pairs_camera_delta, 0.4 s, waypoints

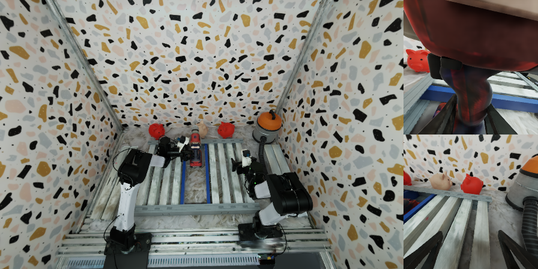R 225 138 932, -19 -53 83, 98 -18 11, 94. L -36 105 950, 100 0 4, 4 60 -80, 41. Camera 891, -1 -67 -74

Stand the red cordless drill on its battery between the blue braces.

R: position x=+0 y=+0 z=+0 | L: position x=-2 y=+11 z=+4 rotation rx=-0.3 ry=-0.2 rz=+0.3 grip=-41
